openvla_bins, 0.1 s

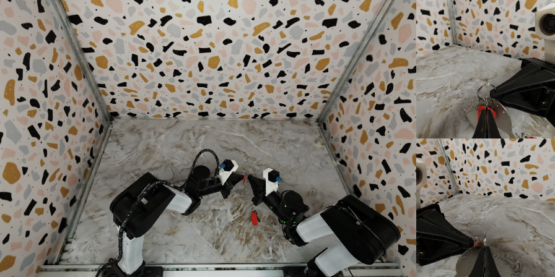R 162 152 844, -59 -60 54, 80 -31 52, 2. L 124 149 847, 93 -18 33, 36 65 -67, 2. Camera 875, 2 -64 -77

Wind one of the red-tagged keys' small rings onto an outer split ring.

128 128 128 128 128 128 1 128 128 128 128 128 128 0
